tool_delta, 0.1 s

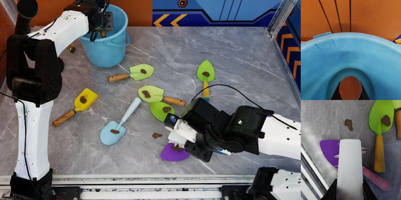R 122 627 260, -23 93 29, 45 -16 88, 32. L -185 572 728, -4 66 75, 100 2 4, 22. Camera 720, 0 84 55, 100 0 0

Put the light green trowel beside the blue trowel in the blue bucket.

R500500500500500500468 L497501503500499500478
